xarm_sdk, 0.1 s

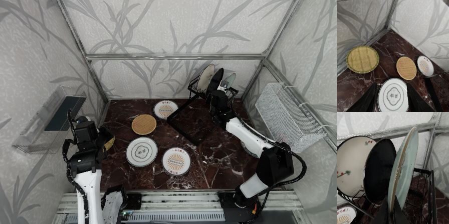R 491 -220 315, 94 -29 -18, -32 -94 -12, 7. L 247 368 300, 80 20 -56, 47 -79 39, 47. Camera -120 65 883, 64 0 -77, -1 -100 0
right.set_servo_cartesian([490.5, -219.9, 314.9, -147.1, -77.7, -50.8])
right.set_gripper_position(59)
left.set_servo_cartesian([246.5, 368.2, 300.1, 145.4, -46.8, 57.6])
left.set_gripper_position(425)

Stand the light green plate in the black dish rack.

right.set_servo_cartesian([489.0, -217.8, 304.4, -153.9, -76.4, -43.7])
right.set_gripper_position(0)
left.set_servo_cartesian([246.5, 368.2, 300.3, 145.4, -46.9, 57.6])
